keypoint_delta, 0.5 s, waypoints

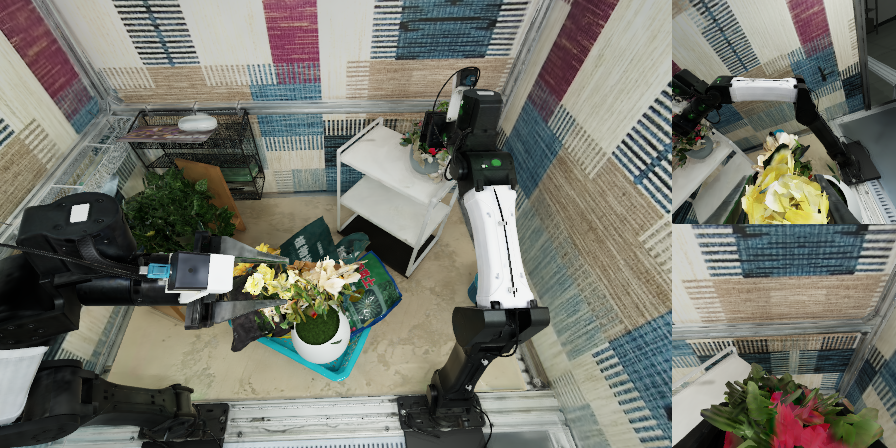R 240 396 613, 5 24 97, 100 1 -6, 74. L -74 328 176, 98 19 8, -1 42 -91, 45. Camera 893, -1 78 62, 100 1 0

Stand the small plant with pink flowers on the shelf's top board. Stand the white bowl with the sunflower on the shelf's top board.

R499491481479479505519477504 L501501500500483541499521460
